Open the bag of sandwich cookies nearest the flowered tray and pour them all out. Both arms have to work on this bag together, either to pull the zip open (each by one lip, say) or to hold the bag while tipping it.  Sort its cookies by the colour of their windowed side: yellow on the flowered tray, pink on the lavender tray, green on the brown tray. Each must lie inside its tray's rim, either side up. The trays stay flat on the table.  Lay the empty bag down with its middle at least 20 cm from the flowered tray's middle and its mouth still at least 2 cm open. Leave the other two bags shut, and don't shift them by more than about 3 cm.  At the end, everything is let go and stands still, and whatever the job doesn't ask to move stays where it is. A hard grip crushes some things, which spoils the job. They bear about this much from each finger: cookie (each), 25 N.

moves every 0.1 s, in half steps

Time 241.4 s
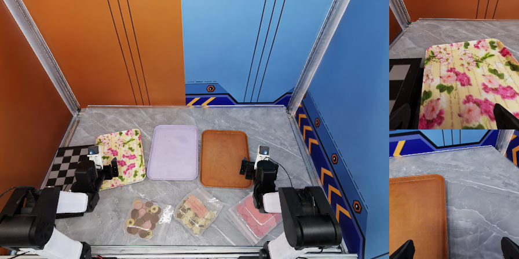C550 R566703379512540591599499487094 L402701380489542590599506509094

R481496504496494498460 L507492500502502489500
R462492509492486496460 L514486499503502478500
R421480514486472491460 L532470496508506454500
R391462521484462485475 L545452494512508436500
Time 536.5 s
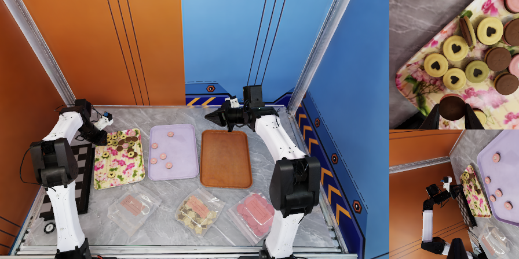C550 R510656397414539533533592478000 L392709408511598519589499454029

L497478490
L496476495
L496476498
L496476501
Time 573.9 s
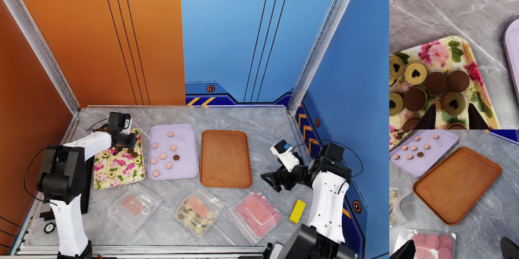C550 R567673353449564558575500567093 L423710411505584554599501490037

L502530496
L503534500
L502532503
L502532506
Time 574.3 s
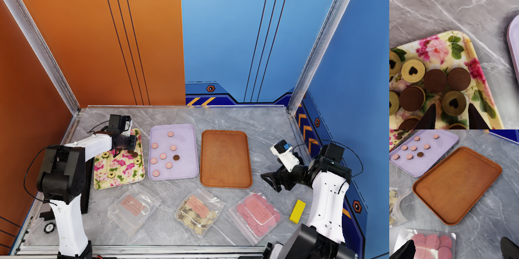C550 R567673353449564558575500567093 L423712410505583555599501490037

L502530503
L501530502
L502532499496500501495
L500532497496500501495
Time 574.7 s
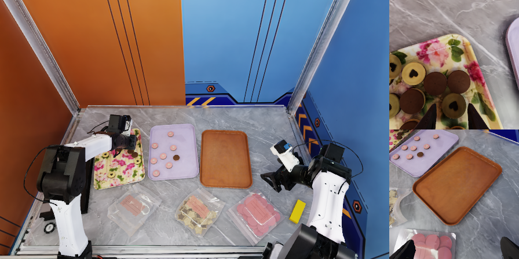C550 R567673353449564558575500567093 L423711411505582556599501490034

L500532497494500499495
L502532496494500499495
L500530497494500499495
L500524497
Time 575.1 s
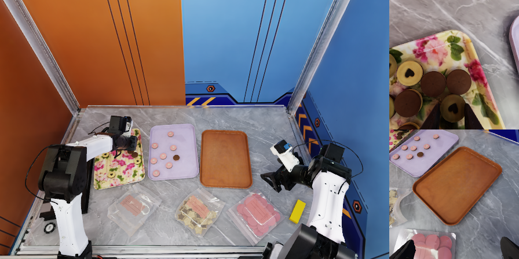C550 R567673353449564558575500567093 L423714411506583556599500490028

L500514497
L499514496
L500514493
L498498494
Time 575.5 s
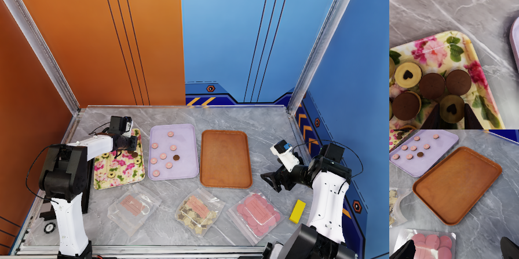C550 R567673353449564558575500567093 L423714411506583556599500490027

L500484493
L498458494
L498434494
L499434496
L501436502
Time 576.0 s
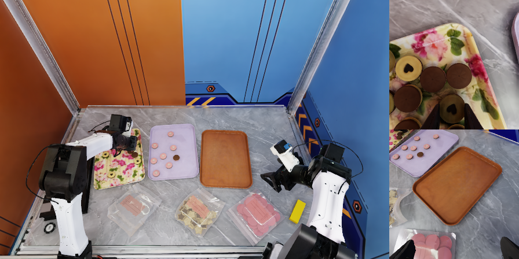C550 R567673353449564558575500567093 L423714409505586551599500490027

L500438507507500500500
L501438512510500500500
L502436516512500499500
L502436516514500499500
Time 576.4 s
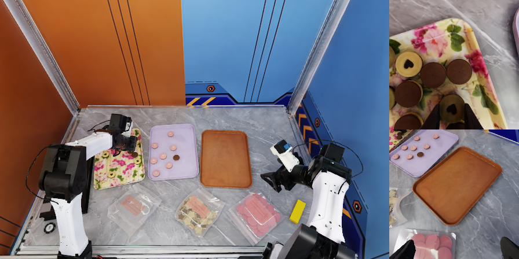C550 R567673353449564558575500567093 L423713409505587549599500490027

L502440516514500499500
L501456512512500499500
L502480509
hold
